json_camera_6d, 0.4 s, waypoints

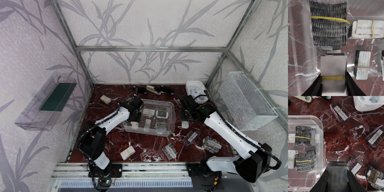R 268 131 794, 5 20 98, 99 11 -8, 31. L -65 165 888, 7 36 93, 99 9 -11, 45. Camera 883, 1 -63 -77
{"right": {"position": [0.268, 0.131, 0.794], "rotation": [0.118, -0.975, 0.191, 0.991, 0.105, -0.077], "gripper": 0.031}, "left": {"position": [-0.065, 0.165, 0.888], "rotation": [0.126, -0.929, 0.348, 0.990, 0.094, -0.108], "gripper": 0.045}}

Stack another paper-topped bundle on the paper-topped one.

{"right": {"position": [0.268, 0.131, 0.794], "rotation": [0.119, -0.975, 0.189, 0.991, 0.106, -0.075], "gripper": 0.022}, "left": {"position": [-0.062, 0.187, 0.918], "rotation": [0.122, -0.927, 0.355, 0.992, 0.098, -0.086], "gripper": 0.000}}
